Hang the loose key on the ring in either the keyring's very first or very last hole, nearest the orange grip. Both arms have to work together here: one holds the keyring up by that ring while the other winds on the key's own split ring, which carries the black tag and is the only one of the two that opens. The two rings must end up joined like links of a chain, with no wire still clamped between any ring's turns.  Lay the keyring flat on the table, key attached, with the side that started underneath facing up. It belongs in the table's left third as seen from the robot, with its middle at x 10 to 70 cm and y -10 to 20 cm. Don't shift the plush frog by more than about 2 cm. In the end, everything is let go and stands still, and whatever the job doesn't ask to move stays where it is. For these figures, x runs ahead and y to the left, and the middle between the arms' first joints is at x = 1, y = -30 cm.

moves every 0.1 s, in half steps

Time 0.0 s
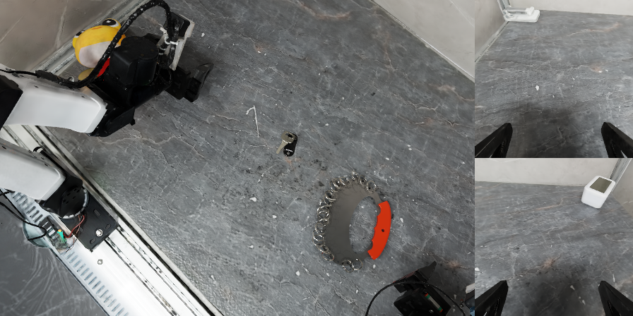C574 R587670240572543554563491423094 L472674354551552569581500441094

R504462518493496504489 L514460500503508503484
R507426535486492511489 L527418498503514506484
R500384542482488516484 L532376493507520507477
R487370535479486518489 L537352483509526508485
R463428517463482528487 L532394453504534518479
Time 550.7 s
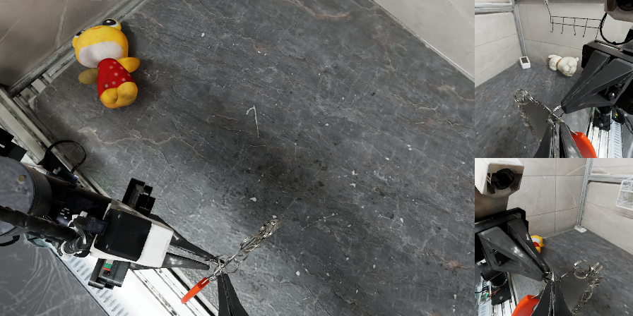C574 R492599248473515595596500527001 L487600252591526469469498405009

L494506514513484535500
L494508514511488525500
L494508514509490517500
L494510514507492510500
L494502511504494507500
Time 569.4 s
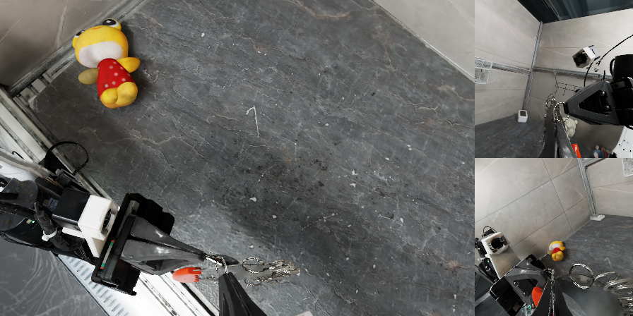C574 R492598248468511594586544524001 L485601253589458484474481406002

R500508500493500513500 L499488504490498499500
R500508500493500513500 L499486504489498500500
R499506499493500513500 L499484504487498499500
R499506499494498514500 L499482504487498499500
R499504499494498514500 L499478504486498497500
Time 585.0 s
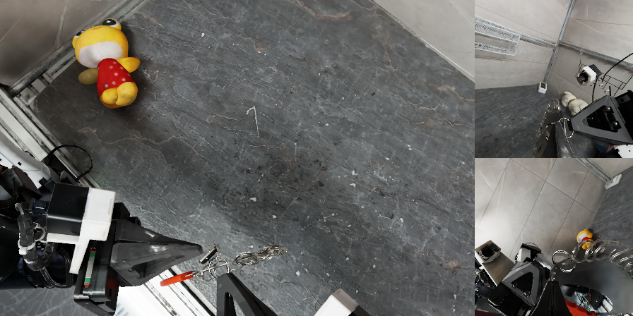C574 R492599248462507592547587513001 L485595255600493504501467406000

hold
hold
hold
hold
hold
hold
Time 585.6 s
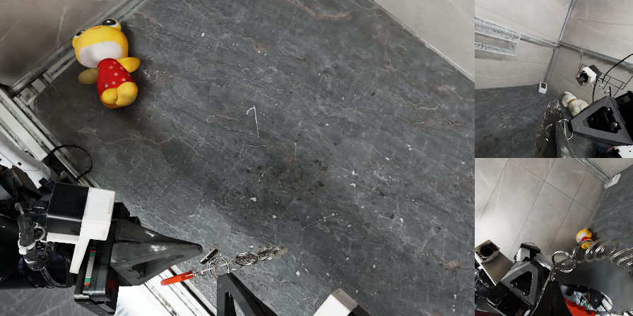C574 R492599248462507592548587513001 L485595255600493504502466406000

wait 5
R500500500503500489500 L497500500504504504514
R500500500506500480500 L496502501509510508513
R500498500508502472500 L496506501513514513508
R501496501511502466500 L494510500516518515500
R500492500511502463500 L496518493518520518500
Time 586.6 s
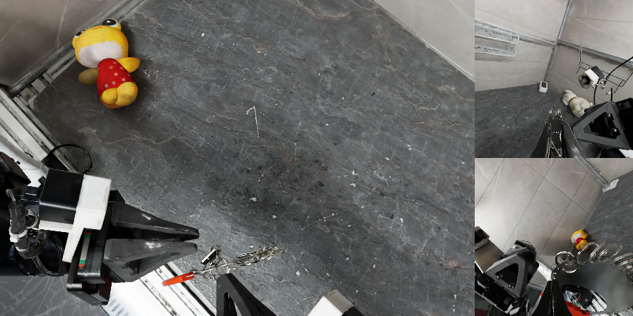C574 R492601248462510592557581515001 L484592257600495501500470405013

R501488501513502462500 L497524489518522521500
R501484501513502462500 L497528489518522521500
R504476501514502463500 L496526490518524521500
R504472501517502463500 L494526489518524521500
R503472500517502463500 L491524489518524521500
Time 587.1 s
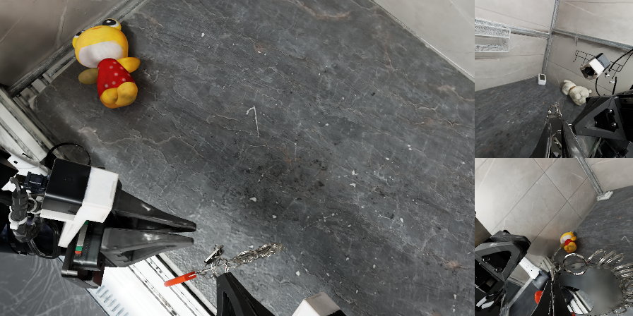C574 R492602248464514592571568518001 L483592258600503493494477403013

R503474500517502463500 L490522487517524520500
R503474500517502463500 L490522490517524520500
R504472501517504463500 L491524492518524518500
R504472501517502463500 L493524490518526518500
R504472501515502465500 L494524486517528517500
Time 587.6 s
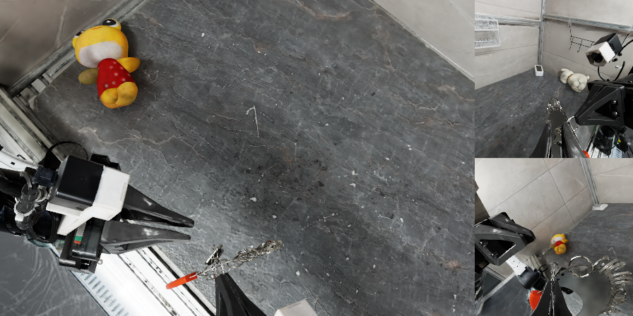C574 R491602248466516593585548523001 L483593259598514483485486402013

R506472500515504465500 L494524483516528518500
R503474500515504465500 L496524482516528518500
R503474500517502463500 L496524482516528518500
R506474503517504463500 L496524482516528518500
R506472503515504465500 L494522483516528518500
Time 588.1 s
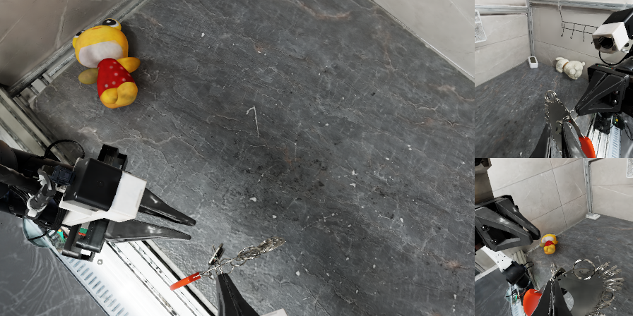C574 R491602248468517593593527526001 L483594259593525474475493403013

R504472501515504465500 L494520483514528517500
R506472500517502466500 L493520484514528517500
R506472500517504466500 L493520484514528517500
R506472500515504465500 L493518484514528517500
R504472501514504474500 L493516484510524513500
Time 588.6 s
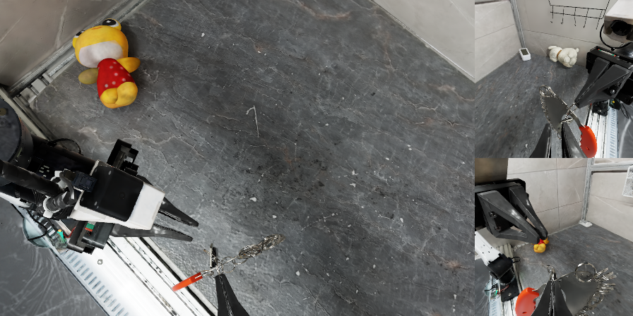C574 R491602248471517594596506528001 L483595259587535466464499407013

R507472501510504484500 L490516484506518508500
R507472501508504491500 L489514486501512504500
R504472501507502496500 L491508489500508503500
R504472501507502499500 L496508493500506503500
R503472500506502500500 L497508494
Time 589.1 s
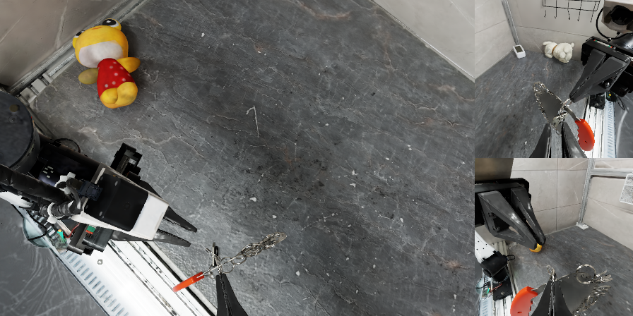C574 R491602248472517594596501528001 L483597258585538463460500408013

R503476500506502500500 L497506494
R503486500 L497504497
hold
L500504500
L503504500
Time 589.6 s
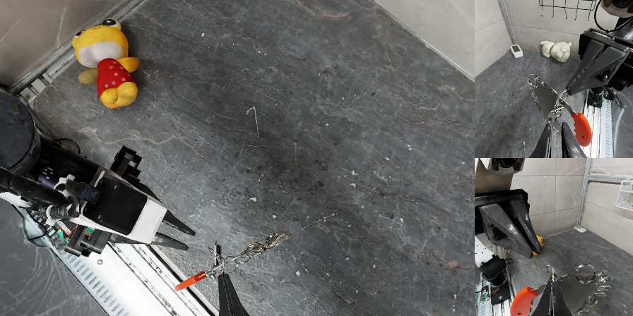C574 R492599248473515595596500527001 L482597257584538461458499409013

L501504501
hold
hold
hold
L501504499
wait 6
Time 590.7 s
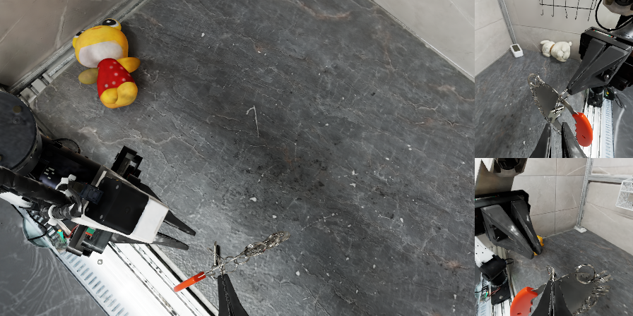C574 R492599248473515595596500527001 L482598257584539461458499409013

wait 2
L504502501500506500500
L506502500499512499500
L507504496499520499500
L508504489499526499500
L510502482500530497500
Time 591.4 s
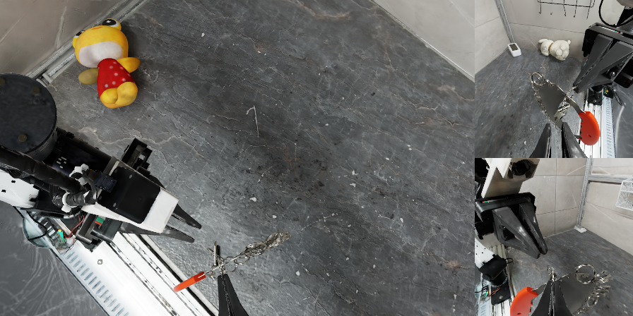C574 R492599248473515595596500527001 L483599259582539459455499410013

L507500479499532496500
L504496479500534494500
L504492479499534493500
L501490482499528493500
L496484482499520493500
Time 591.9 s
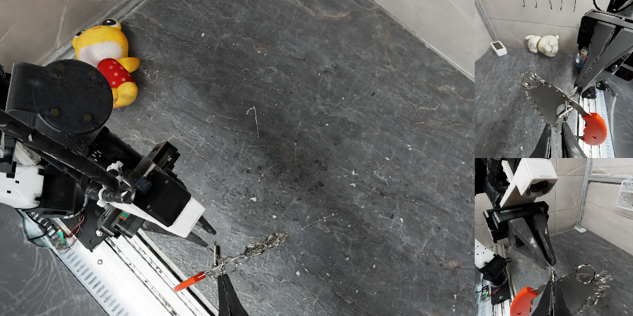C574 R492599248473515595596500527001 L487603258574542447443497418013

L493478484499514490500
L491476489499510490500
L493478490499508493500
L494478492499508493500
L496478493499506493500
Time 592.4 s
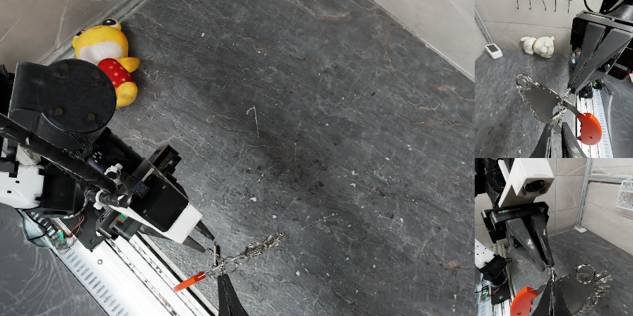C574 R492599248473515595596500527001 L486603257572541445440497420013

L496480496499504493500
L499484499
L499492501
L501496501
hold
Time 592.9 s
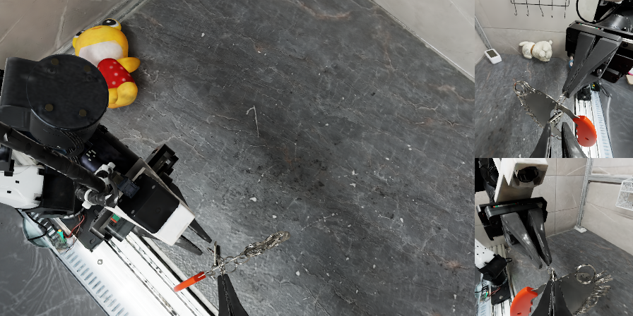C574 R492599248473515595596500527001 L486600256572539443438499421013

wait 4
L503502500
L504502499
L507504496
L510506496
L513506496
L513510496
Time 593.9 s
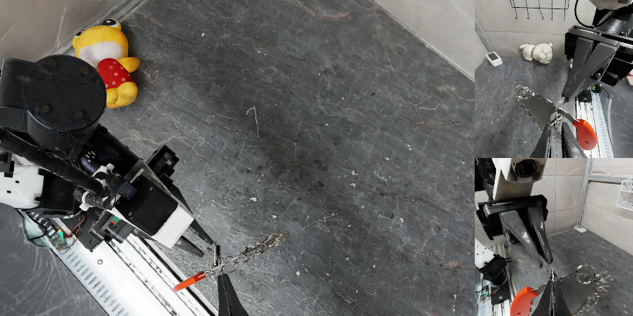C574 R492599248473515595596500527001 L486599255573537442438500422013

L513512499
L510512499
L508512500
L508512500500498506500
L508512500500498506500
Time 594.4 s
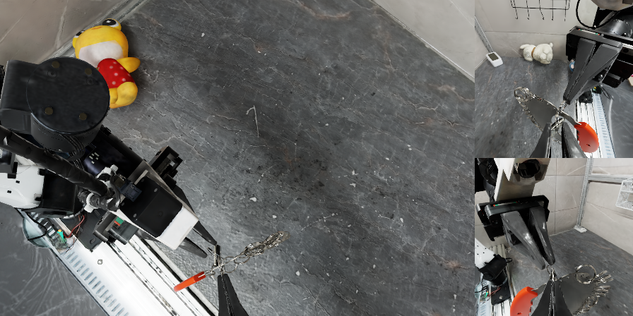C574 R492599248473515595596500527001 L487599255573538443438500421013

L506512500
L503506500
hold
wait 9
L499504499
L497506497
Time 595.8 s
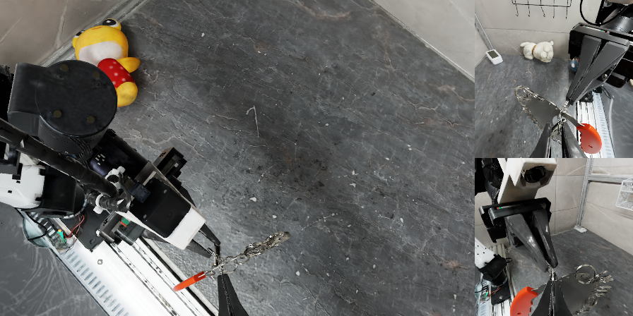C574 R492599248473515595596500527001 L488600255573539443439499421013

L497506494
L497508494
L497508497
L499506501
hold
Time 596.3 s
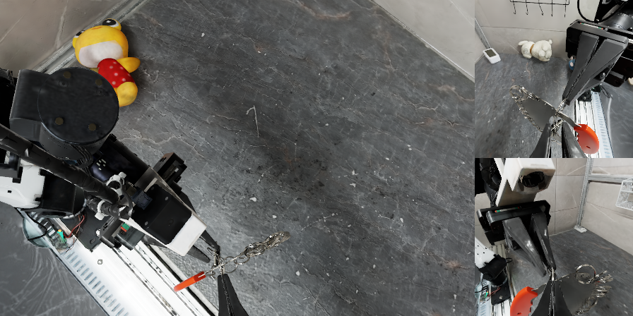C574 R492599248473515595596500527001 L488601254572539443438498421013

hold
hold
hold
hold
hold
hold
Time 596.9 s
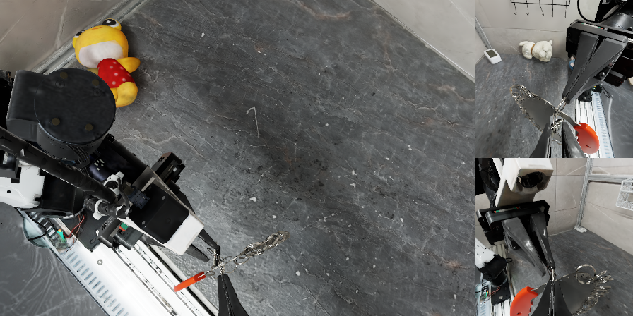C574 R492599248473515595596500527001 L488601254572539443439499421013

hold
hold
L500500500500500500495
L500500500500500500495
L500500500500500500495
L500500500500500500495
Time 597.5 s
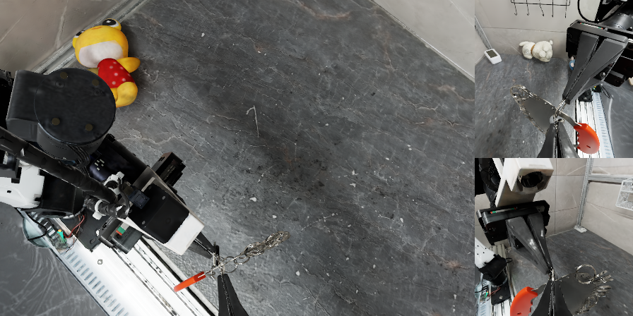C574 R492599248473515595596500527001 L488601254573539443439499421004

L500500500500500500495
hold
hold
hold
L500500500500500500507
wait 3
R500500500499500504500 L499498501497496500500
R500500500497500509500 L496496501492490500500
R500500500497500511500 L494494503489486500500
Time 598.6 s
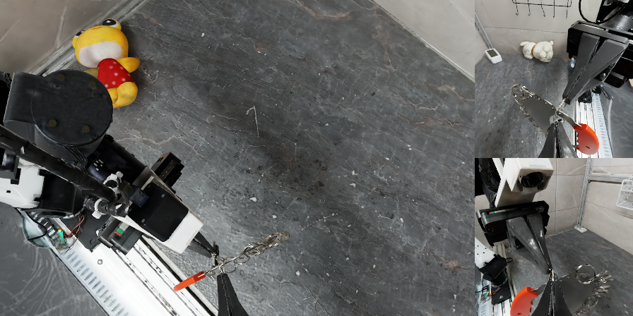C574 R491599248472515595596500528001 L487601254574538444440497420003

R503498500496502516500 L493492504487484499500
R506498500496502518500 L496488507487482499500
R507498501496504518500 L497488509487480499500
R508498500496504518500 L499484510489478497500
R510500501494504517500 L500484511487478496500
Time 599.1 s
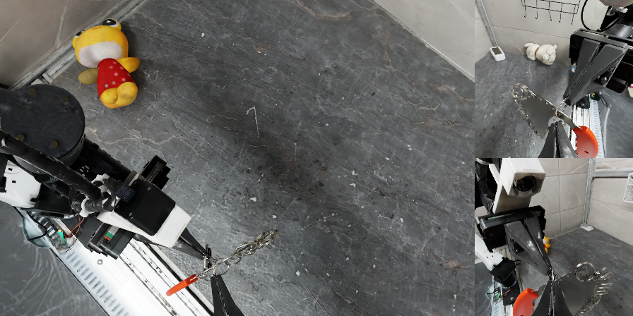C574 R490599248469514594595509530001 L485601254578534447447491416003

R511500500494504517500 L499484513487476496500
R513502501494506517500 L500482514489476494500
R516502501493506518500 L501480513487476493500
R516502501493508521500 L503480514486474492500
R517504503492508523500 L504480513484474490500
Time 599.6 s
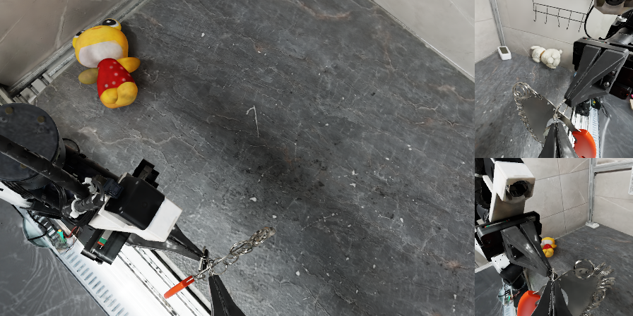C574 R489598247467514593594518530001 L484601253582530452454486412003

R516504501490508524500 L503478514484472490500
R518502501492508526500 L506476514484472490500
R518500501492508526500 L506474514484472487500
R518502501492508526500 L506472514486472486500
R517502500492506526500 L506472514486470486500
